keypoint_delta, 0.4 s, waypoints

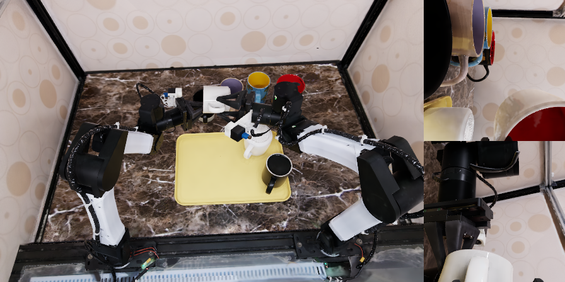R 18 600 463, -95 11 30, -2 -96 29, 50. L -34 681 529, 88 9 46, 7 -100 6, 8. Camera 837, -1 86 51, 100 2 0

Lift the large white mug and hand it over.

R581517458515515533536523570 L433466530488569502477550506
